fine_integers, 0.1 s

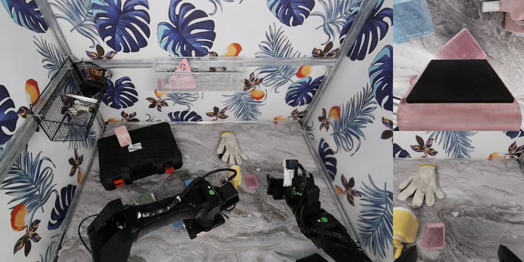R 298 -263 178, 89 0 -45, 0 -100 0, 80. L 150 28 105, 2 3 -100, 40 -92 -2, 77. Camera -96 56 872, 67 -1 -74, -2 -100 0
29822,-26276,17816,26698,44,16485,7966,15009,2810,10466,-30538,-6369,-393,7664

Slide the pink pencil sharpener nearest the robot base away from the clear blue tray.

29841,-26301,17836,26680,26,16495,7996,15033,-1059,10835,-31200,-2345,-140,3535
